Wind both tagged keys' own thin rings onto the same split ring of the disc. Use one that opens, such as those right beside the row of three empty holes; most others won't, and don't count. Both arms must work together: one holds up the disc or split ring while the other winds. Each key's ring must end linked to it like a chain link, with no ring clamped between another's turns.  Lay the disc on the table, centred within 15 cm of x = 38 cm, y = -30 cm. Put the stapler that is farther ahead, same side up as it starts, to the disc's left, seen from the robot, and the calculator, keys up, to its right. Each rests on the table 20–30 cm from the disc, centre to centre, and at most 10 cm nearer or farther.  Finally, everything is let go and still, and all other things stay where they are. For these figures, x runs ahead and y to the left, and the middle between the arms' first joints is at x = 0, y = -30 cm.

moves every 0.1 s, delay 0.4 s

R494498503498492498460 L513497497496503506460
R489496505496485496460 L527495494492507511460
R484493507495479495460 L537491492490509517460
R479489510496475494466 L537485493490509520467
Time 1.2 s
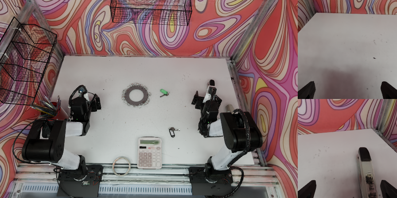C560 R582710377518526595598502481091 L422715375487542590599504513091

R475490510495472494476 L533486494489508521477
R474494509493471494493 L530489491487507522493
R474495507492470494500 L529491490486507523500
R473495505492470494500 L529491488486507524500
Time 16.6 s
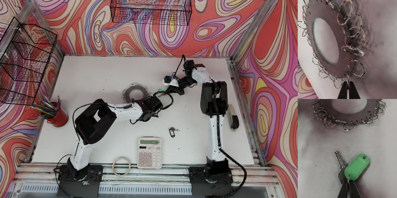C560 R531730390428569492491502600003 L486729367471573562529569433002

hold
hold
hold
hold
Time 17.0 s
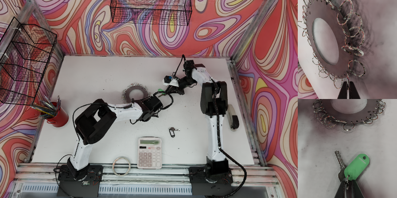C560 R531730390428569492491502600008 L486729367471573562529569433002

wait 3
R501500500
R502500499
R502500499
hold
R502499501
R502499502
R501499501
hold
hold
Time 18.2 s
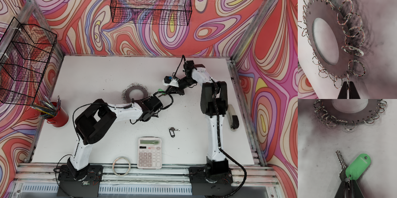C560 R531730389428569492491502600008 L486729367471573562529569433002

hold
hold
hold
R500500501501500500495
R500500501501500500495
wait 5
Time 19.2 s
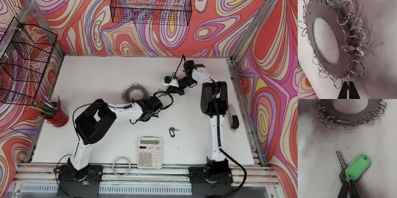C560 R531729389428569492490502600003 L486729367471573562529569433002

hold
hold
hold
hold
R500494499 L500487504505497495498
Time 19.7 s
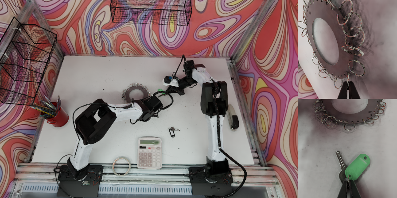C560 R531730389428569492490501600003 L486729367471573562529569433002

R500488499 L500473507509494489498
R500483499 L500463509513492484498
R500480499 L500460510516490481498
R500479499 L497466511516490481498
R500478500 L496472512516490481498
R500477499 L495474513516490481498
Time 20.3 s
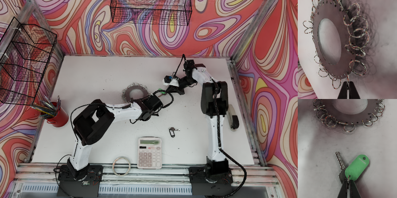C560 R531728390428569493490500600003 L487722368475571566537569438002

R500477499 L496472514517490480498
R500477499 L498469514518491479498
R501477499 L498468513518492478498
R501477498498501500500 L498468511517494477498
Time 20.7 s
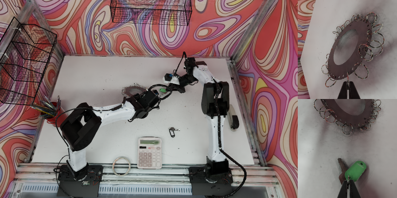C560 R531723390428569493490500600003 L487712370483567573553568450002

R501477497 L498469510517496476498
R501478493498504501500 L500469508516499475498
R501478491498506501500 L502470507515501474498
R502479486497511502500 L505469507515503472498
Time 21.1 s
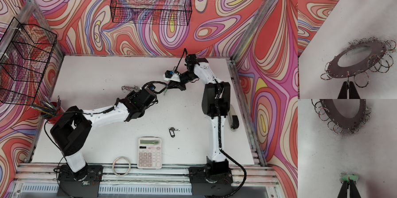C560 R531717390428569493490500600003 L487703372490559580569562463002

R502481486497514502500 L506468506515505472498
R502484486498517503500 L509469503514507472498
R502484489499519503500 L511469499513510473498
R502484491499520504500 L515472493511514475498
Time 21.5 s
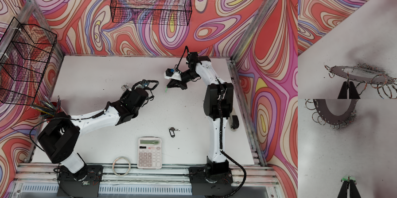C560 R531710386428569495494501600003 L485694372502548588583548472002

R503484494500521504500 L517475487509518477498
R503484494500521504500 L520479482507521479498
R503485494500522503500 L522481478505524481498
R503484494500522503500 L523483475504526482498
